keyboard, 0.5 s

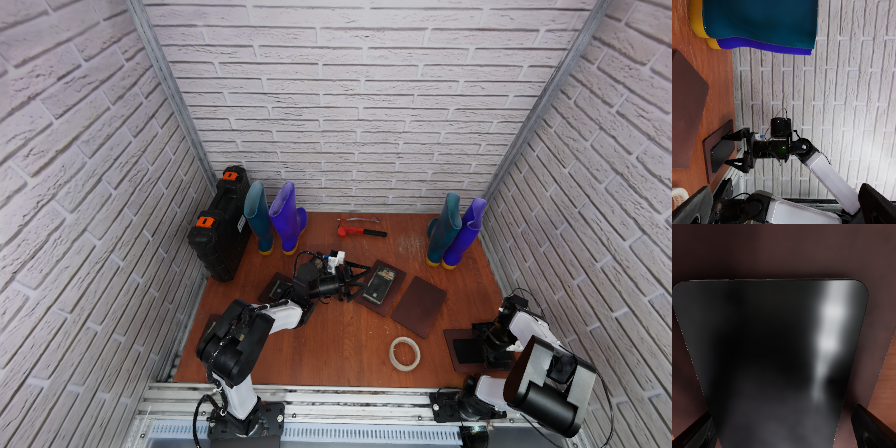R 468 914 242, -2 100 -4, 3 -4 -100, 85. L 92 728 397, 97 1 23, 1 -100 3, 93. Camera 936, 1 77 64, 100 -1 0

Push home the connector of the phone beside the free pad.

R> a48 r36 w47 i1 q10
